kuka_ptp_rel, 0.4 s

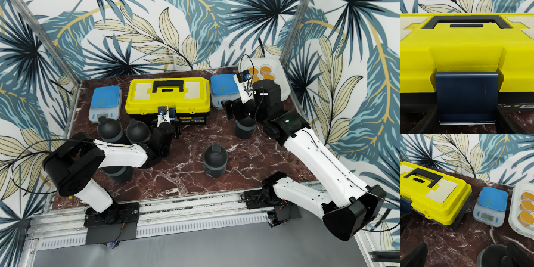R joints 23 50 51 -29 3 1, 290 -188 276, 82 32 -47, 36 -93 0, 90. L joints -52 93 35 34 -43 -17, 336 71 123, 94 -9 -32, -10 -100 0, 60. Camera -181 -28 852, 51 -4 -86, -10 -99 -2

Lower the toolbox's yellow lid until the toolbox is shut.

R: GRIP(90.0)
L: PTP_REL {A1 0.66, A2 12.91, A3 -2.44, A4 30.26, A5 -0.50, A6 9.52}
L: GRIP(49.0)
